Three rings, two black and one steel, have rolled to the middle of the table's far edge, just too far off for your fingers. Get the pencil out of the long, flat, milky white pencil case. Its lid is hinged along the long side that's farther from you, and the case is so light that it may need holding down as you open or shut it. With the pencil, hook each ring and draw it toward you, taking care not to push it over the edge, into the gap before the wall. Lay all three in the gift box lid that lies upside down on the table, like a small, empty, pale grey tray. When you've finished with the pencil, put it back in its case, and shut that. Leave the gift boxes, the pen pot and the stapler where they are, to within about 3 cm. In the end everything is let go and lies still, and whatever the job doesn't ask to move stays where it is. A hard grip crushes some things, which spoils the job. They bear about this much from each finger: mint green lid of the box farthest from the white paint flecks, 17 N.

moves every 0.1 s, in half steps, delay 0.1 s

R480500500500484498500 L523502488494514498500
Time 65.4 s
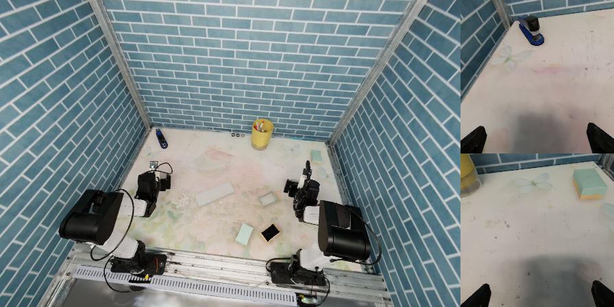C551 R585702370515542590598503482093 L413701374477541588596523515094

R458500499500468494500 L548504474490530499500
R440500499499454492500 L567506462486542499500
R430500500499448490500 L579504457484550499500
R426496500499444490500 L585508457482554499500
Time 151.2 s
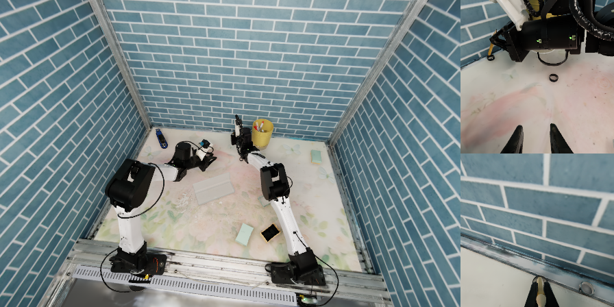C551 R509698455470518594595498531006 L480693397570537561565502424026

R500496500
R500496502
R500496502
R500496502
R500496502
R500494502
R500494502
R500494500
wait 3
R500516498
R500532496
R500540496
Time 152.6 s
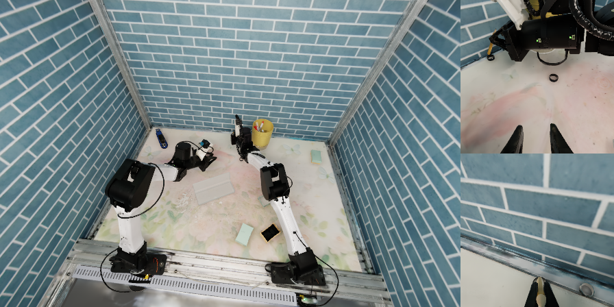C551 R509697455470517594595498531006 L480693397570537561565502424026

R502550496
R502548496
R502540496
R500526496
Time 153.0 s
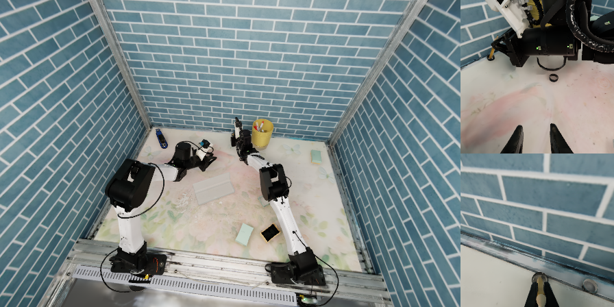C551 R509701455470517594595498531006 L480693397570537561565502424026

R502524496
R501524488
R500524480
R499524468
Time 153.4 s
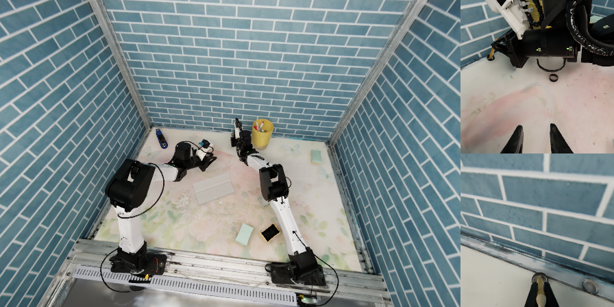C551 R509702455470514594595497531006 L480693397570537561565502424026

R499522458492500497495
R496528452484498495495
R496532454477498494495
R496534456471498490495
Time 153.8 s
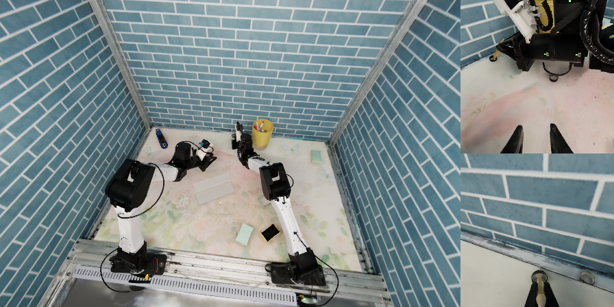C551 R510702451470512595595497531006 L480693397570537561565502424026

R492536456467496489495
R490536455463496487495
R488536451459494487495
R486536447457494485495
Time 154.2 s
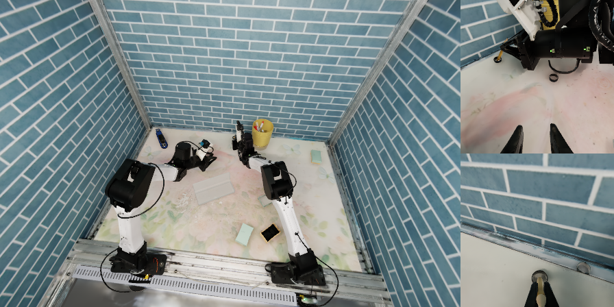C551 R510701449470518594595497531006 L480693397570537561565502424026

R483536443457492485495
R481530439457492485495
R481522435457492485495
R482520423463490487495
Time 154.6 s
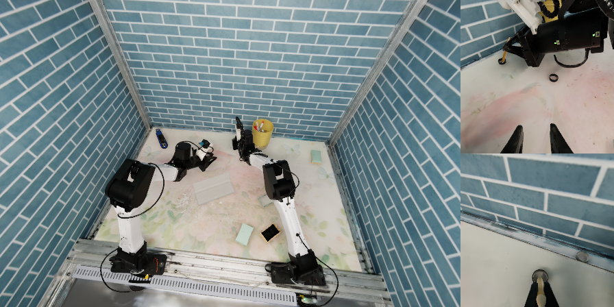C551 R511701445470531590595498532006 L480693397570537561565502424026

R481520413469490488495
R482522405477488492495
R482522405481488493495
R482522405486488495495
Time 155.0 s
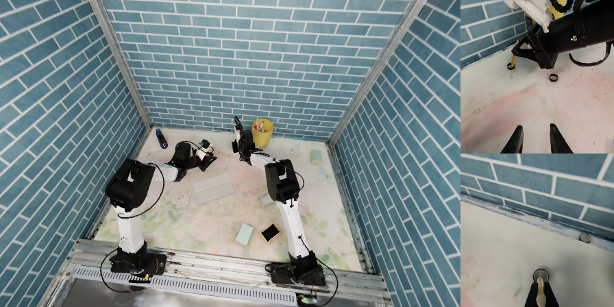C551 R510700437469540586594498535006 L480693397570537561565502424026

R482522407488488495495
R480522407488488495495
R480522407488486495495
R480522405488486497495
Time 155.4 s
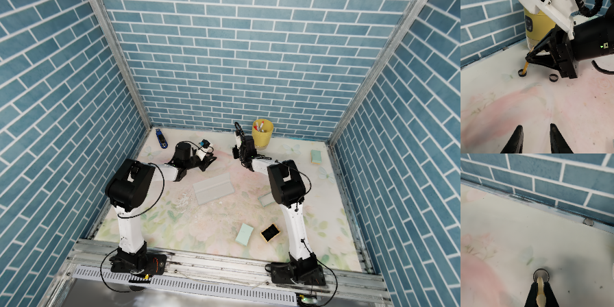C551 R510700428467541585593497537006 L480693397570537561565502424026

R482522403488486497495
R482520403490488497495
R482520405490488497495
R484516427490490497495 L508500499500514500500
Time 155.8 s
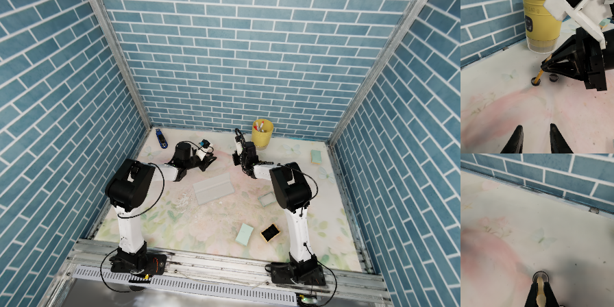C551 R510700417464541584591497541006 L480693397570537561565502424026

R486514447490492497495 L516498499500528500500
R487488465490494497495 L520498498500534500500
R490462471490494497495 L518506499498534500500
R490438475490494497495 L517526491492532503500
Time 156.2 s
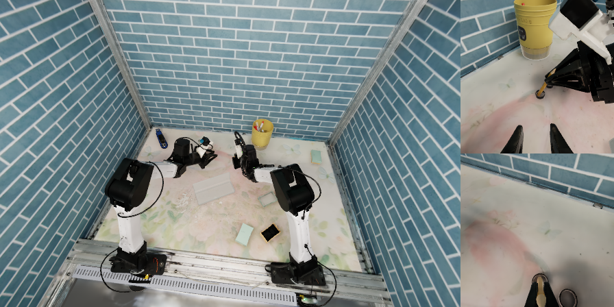C551 R509700411462542582590497543006 L482689398576534555558504418026

R489416483494494496495 L517536487490530503500
R487418489 L513534489490524503500
R484426481491490511495 L515530489492530503500
R482442471480486522495 L519526490492538503500
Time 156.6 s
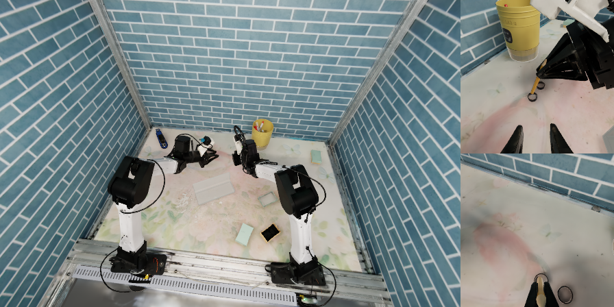C551 R508693411461546580590498544006 L483690398582534545547503412026

R477460462472484528495 L521524492494544502500
R475464458470486530495 L519526486492544503500
R478468458474488528495 L516532479490540503500
R483466465482492522495 L510536475488530503500
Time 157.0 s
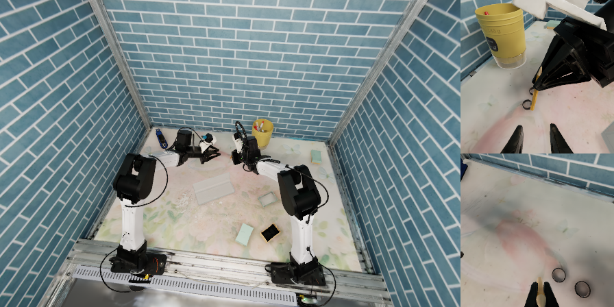C551 R505692408451551571586513550006 L486688400589534531531506405026

R483462469488494519495 L508536477486524501500
R486458473489494519495 L507534481488522501500
R486456475489494519495 L509528487490522501500
R486458473489494519495 L507526489490524501500
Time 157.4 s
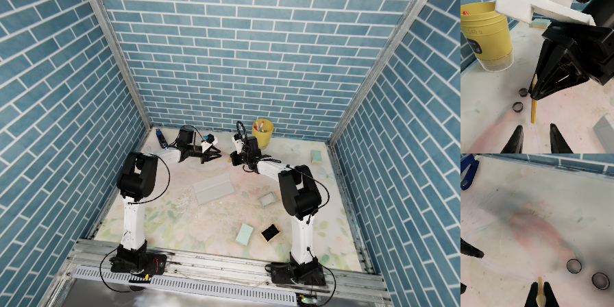C551 R503693404445553565583524551006 L488689399591535521520505402026

R486458473489494519495 L507526487490524501500
R488456477491496517495 L505530486488520501500
R493456483495498514495 L501532482486514501500
R497458486499500510495 L499532482486510501500
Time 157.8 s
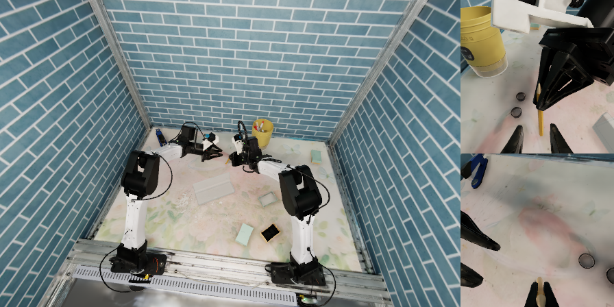C551 R502693402441553560580531551006 L489688400593535514513507401026

R499458490501500508495 L499530488488508499500
R499458490502500506495 L499526492490506499500
R499458492 L500524494490504499500
R500464494 L500522494490504499500
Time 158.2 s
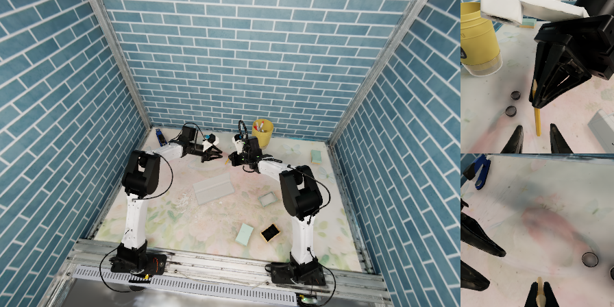C551 R501692401439553559579534551006 L489690398593536511510505401026

R500480494 L500512496494502498500
R500500496
R502512496
R502514496
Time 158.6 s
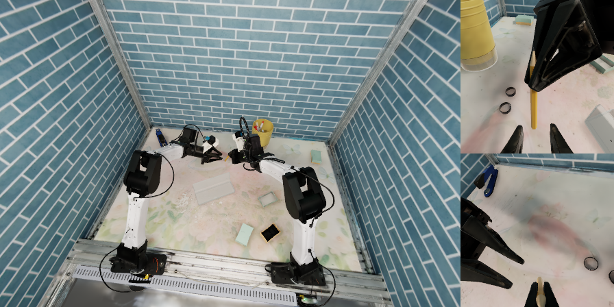C551 R501686401438550561578535552006 L489693398593536508508500400026

R500512498
R500510498
R500510498
R500510498
R500510498
R500508500
R500506500
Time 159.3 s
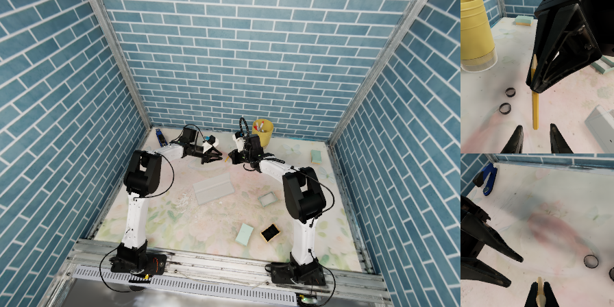C551 R501687401438551560578535551006 L489693398593535508508500400026

R500504502
R500504502
R500504502 L518506499
R500504500 L536514499
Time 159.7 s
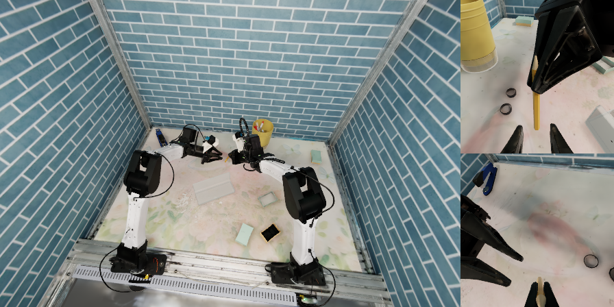C551 R501687401438551560578535551006 L489693398593535508508501400026

R500504500 L544520498
R500504500 L550528498
R500504502 L548532498
R500504500 L542530503
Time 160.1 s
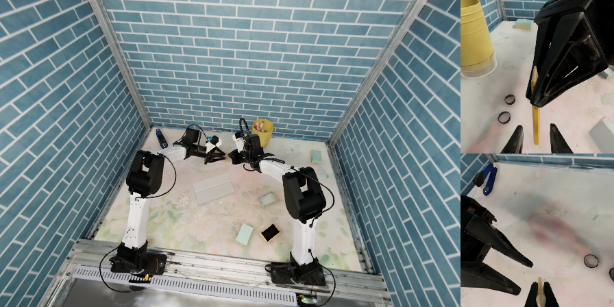C551 R501687401438551560578535551006 L494693398594534508508501400026

R500504500 L529520508
R500504502 L517512509
R500504502 L511508507
L509510507
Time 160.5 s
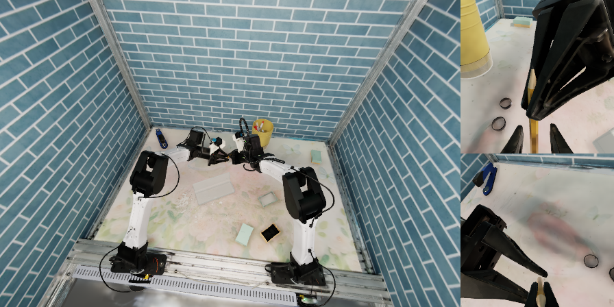C551 R501687401438551560578535551006 L497695397594534507508500400026

L508510505
L508510505
L508510503
L508510499500500502474
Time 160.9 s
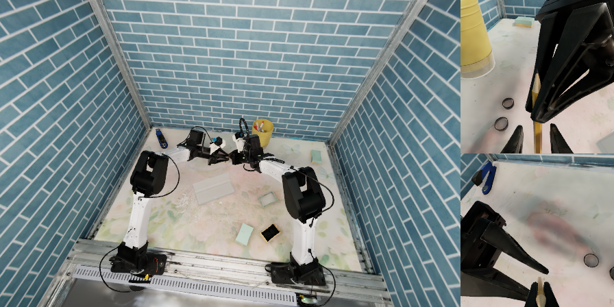C551 R501687401438551560579535551006 L497696398593535509509501400026

L504506500500500502474
L502502500500500502491
L500500500500500502495
L500500500500500502495
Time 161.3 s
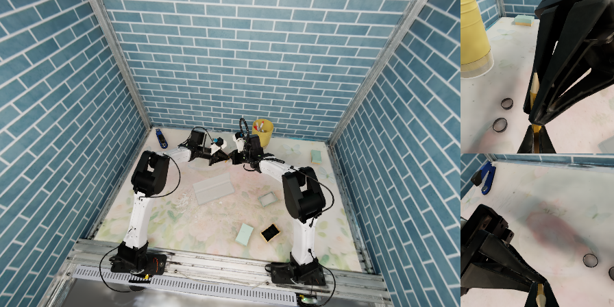C551 R502687401439551560579535551006 L498696398593535508509501400006

L500500500500500502495
R498498498500500500515
R498498498500500500515
R500498500500500500512
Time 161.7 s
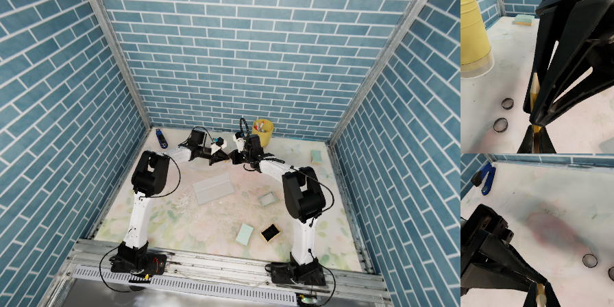C551 R502687401439551560579535551014 L498696398593536509509501400007

L498502496
L500500496
hold
R517482483
